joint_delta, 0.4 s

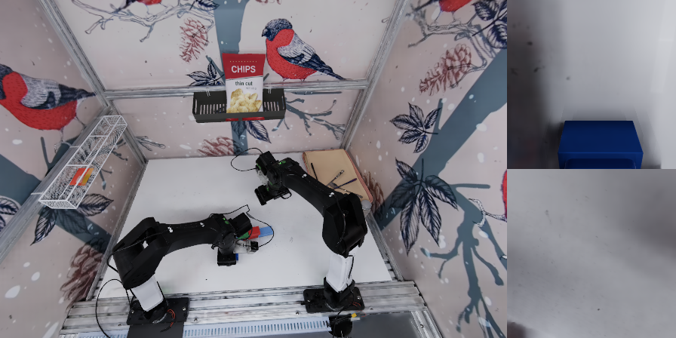R joints 30 107 93 -62 3 4, 357 -109 139, 23 11 -97, 42 -91 0, 73. L joints -54 102 60 -49 -1 36, 170 67 19, 0 2 -100, -100 0 0, 62. Camera -125 -28 871, 66 -2 -75, -5 -100 -2

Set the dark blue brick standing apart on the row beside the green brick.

R500500500500500500501 L500500500500499499460
